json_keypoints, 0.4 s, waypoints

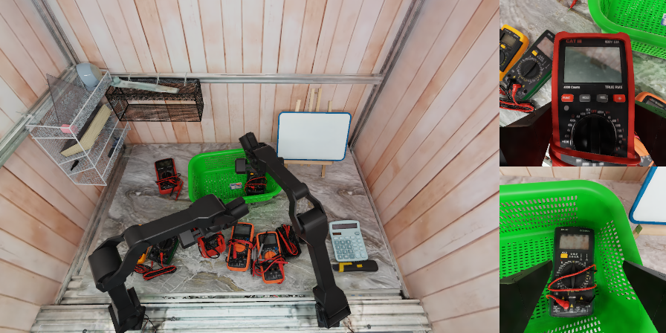R 512 -113 116, 52 -10 -85, -5 -99 9, 85. L 240 87 126, 30 29 -91, 49 -86 -11, 71. Camera -116 -59 907, 63 -1 -78, -1 -100 0
{"right": {"points": [449.0, -101.0, 217.2, 514.7, -60.6, 111.2, 509.1, -165.5, 120.2]}, "left": {"points": [203.7, 51.4, 234.7, 262.5, 47.3, 120.7, 217.6, 125.8, 131.1]}}

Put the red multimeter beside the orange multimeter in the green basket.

{"right": {"points": [414.7, -135.8, 222.3, 478.9, -92.5, 116.5, 475.1, -197.9, 123.9]}, "left": {"points": [237.9, 52.4, 262.8, 286.2, 63.9, 150.7, 264.7, 109.2, 157.5]}}
